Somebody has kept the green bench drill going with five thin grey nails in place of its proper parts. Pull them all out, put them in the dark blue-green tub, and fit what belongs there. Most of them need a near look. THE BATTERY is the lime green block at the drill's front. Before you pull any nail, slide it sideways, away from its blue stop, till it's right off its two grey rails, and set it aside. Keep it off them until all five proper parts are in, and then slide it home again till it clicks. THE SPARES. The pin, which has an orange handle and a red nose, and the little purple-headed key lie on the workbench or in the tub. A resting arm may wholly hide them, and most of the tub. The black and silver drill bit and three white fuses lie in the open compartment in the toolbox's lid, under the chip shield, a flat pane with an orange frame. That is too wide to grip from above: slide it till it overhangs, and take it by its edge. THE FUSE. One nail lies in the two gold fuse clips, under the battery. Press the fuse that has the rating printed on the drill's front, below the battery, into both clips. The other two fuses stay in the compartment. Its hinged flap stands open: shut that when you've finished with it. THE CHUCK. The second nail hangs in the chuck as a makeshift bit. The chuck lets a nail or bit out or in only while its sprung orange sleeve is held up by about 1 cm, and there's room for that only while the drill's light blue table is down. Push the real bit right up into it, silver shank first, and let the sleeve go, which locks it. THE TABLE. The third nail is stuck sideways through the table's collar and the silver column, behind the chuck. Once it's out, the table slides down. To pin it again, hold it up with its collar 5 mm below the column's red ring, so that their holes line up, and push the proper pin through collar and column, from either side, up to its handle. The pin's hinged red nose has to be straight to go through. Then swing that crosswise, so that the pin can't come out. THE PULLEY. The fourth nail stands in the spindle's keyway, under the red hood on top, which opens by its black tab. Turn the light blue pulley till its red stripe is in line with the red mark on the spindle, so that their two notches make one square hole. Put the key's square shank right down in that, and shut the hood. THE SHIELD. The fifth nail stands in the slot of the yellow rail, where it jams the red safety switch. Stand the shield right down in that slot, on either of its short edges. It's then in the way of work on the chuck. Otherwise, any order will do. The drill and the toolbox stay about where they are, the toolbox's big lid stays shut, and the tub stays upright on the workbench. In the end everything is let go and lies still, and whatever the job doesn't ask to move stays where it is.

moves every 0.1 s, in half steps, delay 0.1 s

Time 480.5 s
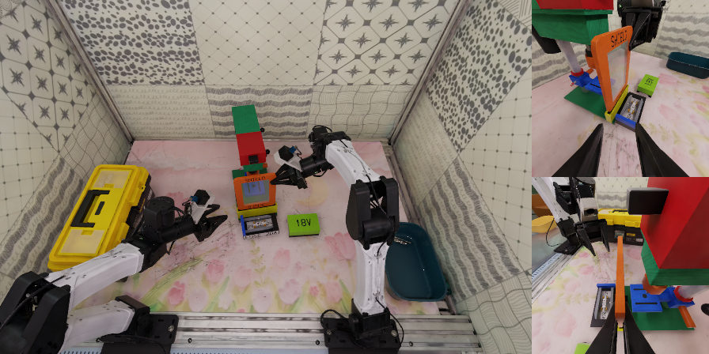C553 R508672375409539485484501599008 L470681354576535555558500419042

R500514504
R500508502
R500504500
hold
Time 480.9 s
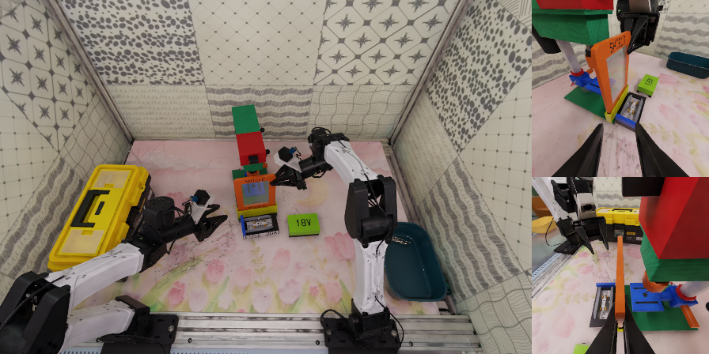C553 R508673376409538485484502599008 L470681354576535555558500419042

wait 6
L501494518502514500500
R500500500500500500493 L504488536502528498500
L509476549504542496500
L515460549510550493500
L521458537512558493500
